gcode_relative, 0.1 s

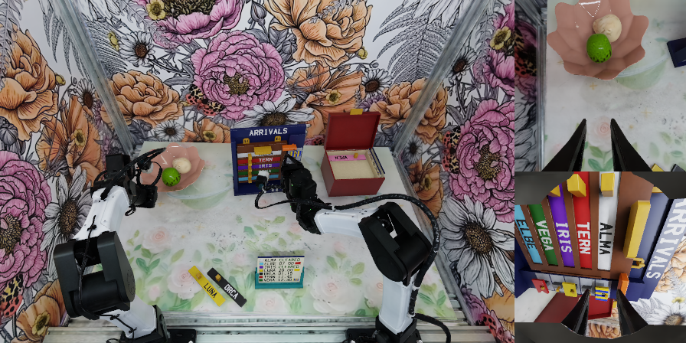R 489 -59 198, 99 12 -10, 9 7 99, 38. L 384 382 143, 53 -5 -85, -11 -99 -1, 29. Camera -140 58 887, 65 -2 -76, -1 -100 2

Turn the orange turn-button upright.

T1 G91 G1 X0.1 Y0.2 Z-0.3 A0.1 B0.1 C0.0 S38.4
T2 G91 G1 X0.0 Y0.0 Z0.0 A0.0 B0.0 C0.0 S30.3
